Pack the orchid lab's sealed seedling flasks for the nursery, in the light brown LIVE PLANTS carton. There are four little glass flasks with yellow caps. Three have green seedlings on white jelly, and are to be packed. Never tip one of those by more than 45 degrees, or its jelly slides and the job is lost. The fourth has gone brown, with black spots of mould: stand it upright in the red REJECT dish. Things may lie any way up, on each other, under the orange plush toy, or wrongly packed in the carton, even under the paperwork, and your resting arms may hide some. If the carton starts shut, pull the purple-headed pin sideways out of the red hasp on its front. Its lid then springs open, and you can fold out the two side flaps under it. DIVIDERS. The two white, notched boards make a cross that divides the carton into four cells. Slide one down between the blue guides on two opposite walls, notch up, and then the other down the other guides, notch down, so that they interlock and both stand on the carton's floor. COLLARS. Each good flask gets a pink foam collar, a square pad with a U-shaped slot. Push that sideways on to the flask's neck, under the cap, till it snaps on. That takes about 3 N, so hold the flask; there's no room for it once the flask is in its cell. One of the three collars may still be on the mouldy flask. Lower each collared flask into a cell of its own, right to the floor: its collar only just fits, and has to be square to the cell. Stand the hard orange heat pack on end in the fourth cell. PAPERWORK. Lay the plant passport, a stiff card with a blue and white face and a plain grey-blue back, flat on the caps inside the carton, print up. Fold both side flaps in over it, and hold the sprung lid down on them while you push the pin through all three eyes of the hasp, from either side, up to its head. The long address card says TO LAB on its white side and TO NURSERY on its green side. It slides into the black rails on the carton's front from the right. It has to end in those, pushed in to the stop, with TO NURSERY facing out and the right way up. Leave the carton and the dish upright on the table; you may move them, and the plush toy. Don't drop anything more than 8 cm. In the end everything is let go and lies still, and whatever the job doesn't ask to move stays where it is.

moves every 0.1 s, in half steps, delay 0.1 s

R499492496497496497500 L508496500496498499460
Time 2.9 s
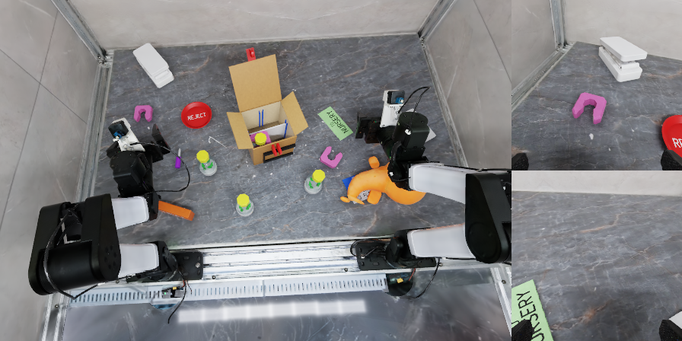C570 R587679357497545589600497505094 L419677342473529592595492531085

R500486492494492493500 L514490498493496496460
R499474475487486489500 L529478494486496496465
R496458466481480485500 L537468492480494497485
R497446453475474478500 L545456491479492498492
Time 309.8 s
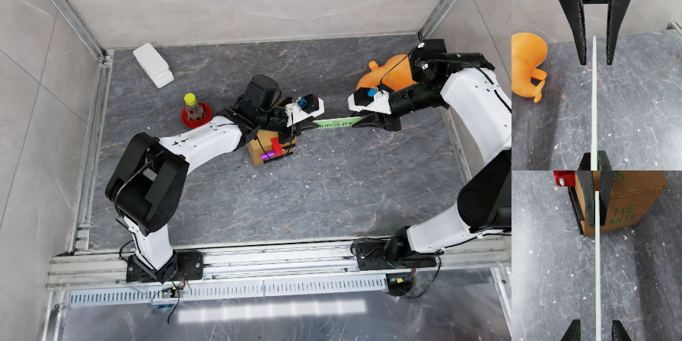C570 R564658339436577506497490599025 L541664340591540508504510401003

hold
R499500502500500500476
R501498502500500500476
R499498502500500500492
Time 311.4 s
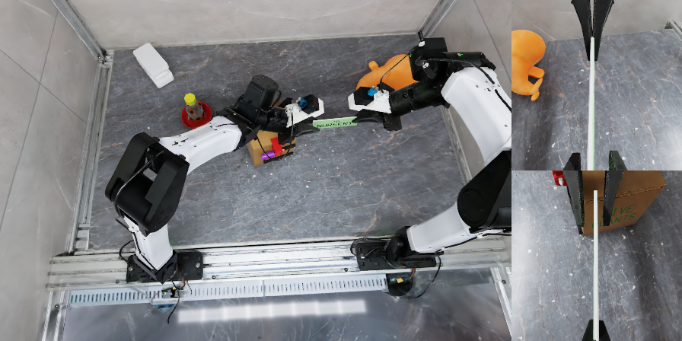C570 R564657339436577506496489599002 L541665339591541507504509400019

L501496504
L480490497500502500500
L460486491496502501500
R494512508497494505499 L435480483499504504500
R488520516494486510499 L419472471502506508500
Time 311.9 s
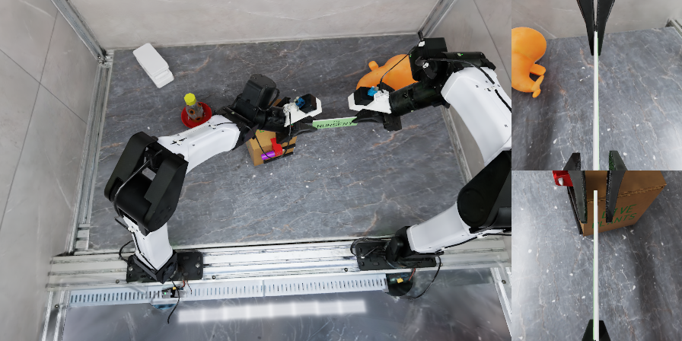C570 R564658339436577505496490599002 L535665341590543508505508400019

R480542533491474513499 L419470457514510519500
R477560542488466516499 L427478448525512528500
R474572549487462518499 L432492428537520542500
R474574547487462518499 L428506416544522554500
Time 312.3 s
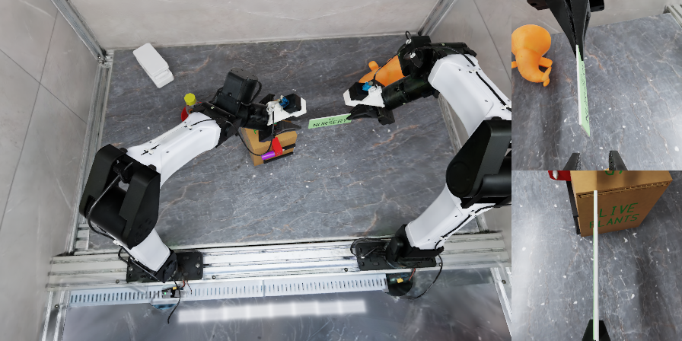C570 R562666347433574493485496599002 L526659337587549510500521402019

R477570538488466518499 L417518411555524563500
R480568526490470515499 L406524412561524570500
R486562496497478511499 L406546410557524569500
R490558474505484509499 L408560416552522564500
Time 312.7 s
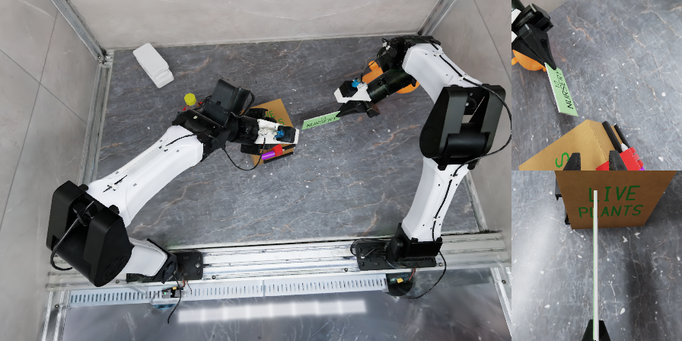C570 R560679355431569480471499596002 L514658326572567520480547414019

R492552450502490508499 L429560441539516549500
R491546446504496505499 L451548466529510535500
R482520459507498502499 L472526489518504520500
R473500472509500502499 L484514494512502511500
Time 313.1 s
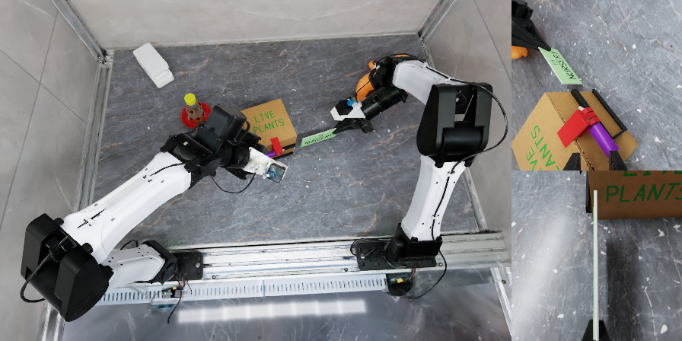C570 R559690345431568474467503594002 L506665319559577527464554424019

R472490489509500502499 L490504494508500506500
R477490492 L493500491505500503500
R488492495 L495500489
R494492493 L497500488
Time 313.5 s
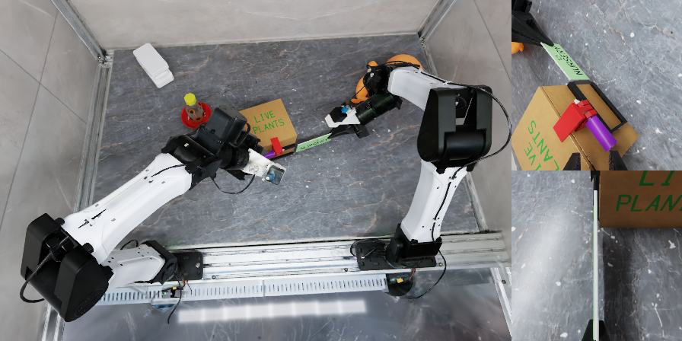C570 R556690344432569476467500594002 L506665319557577528463555425019

R496488495 L497500490
R496488493 L498500494
R496486493
R496486493
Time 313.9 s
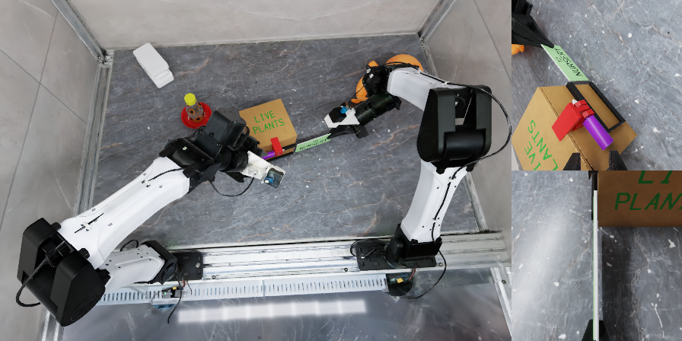C570 R556690344431569476467500594002 L505665318557577529462556426019

R496488495
R497492497
R499498496
hold
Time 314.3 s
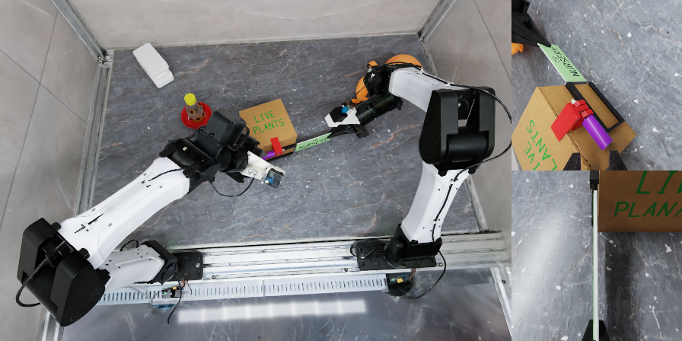C570 R555688344431568477468499595002 L505665318557577529462556426019

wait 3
R498500499
R496500499
R494500500
R494500500
R496500499
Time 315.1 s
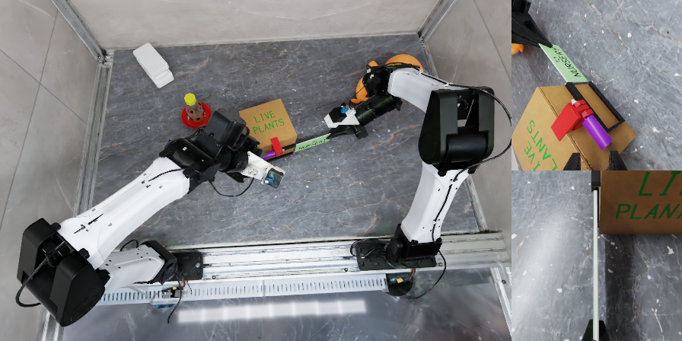C570 R554688343431568476467500595002 L505665318557577529462556426019

R496500501
hold
R499500504
R499498504
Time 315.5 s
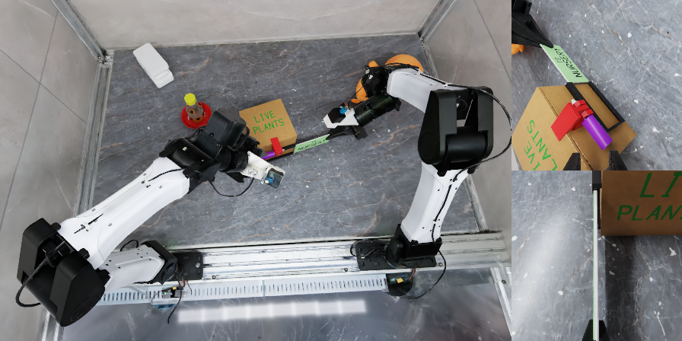C570 R554688343431568476468500595002 L505665318557577529463556426019

R499498504
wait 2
R499498502
R496498501
R494500500
R491500498
R491500496
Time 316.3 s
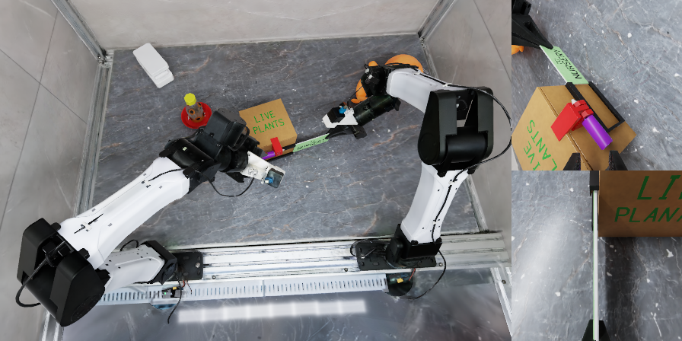C570 R553688343431568477467499594002 L505665318557577529463556426019

R491502496
R493502496
R495502497
R499502496
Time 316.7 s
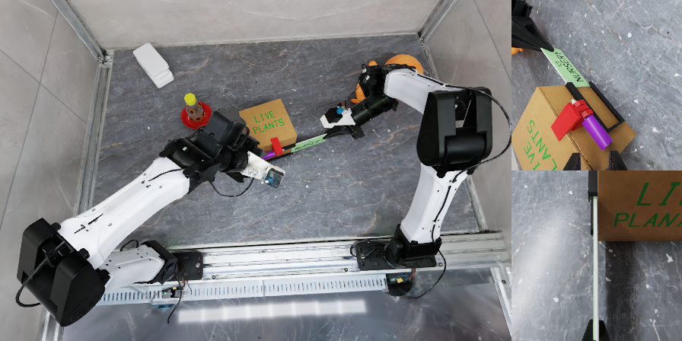C570 R552688343431568477467499594002 L505665318557577529463556426019

hold
hold
hold
hold
